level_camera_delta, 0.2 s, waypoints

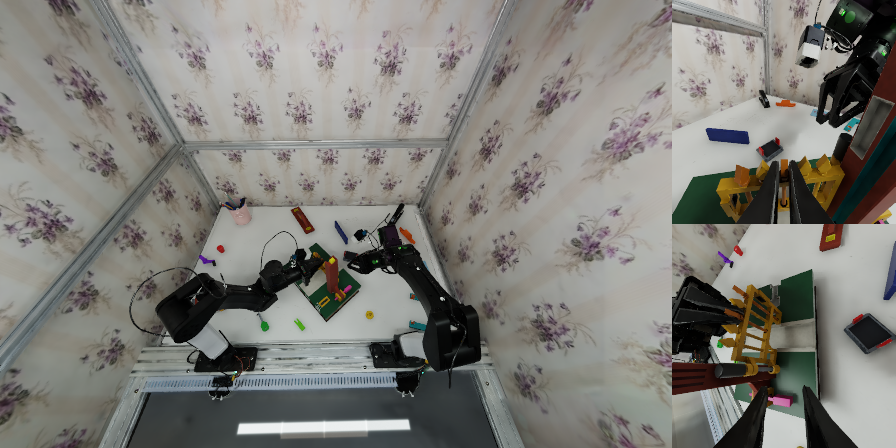R 65 715 408, -70 68 22, 63 46 62, 30. L -60 714 419, 85 6 52, 52 -3 -85, 8. Camera 883, 0 76 65, 100 0 0

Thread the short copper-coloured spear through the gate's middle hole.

R500500500500500500501 L505501506500508502492
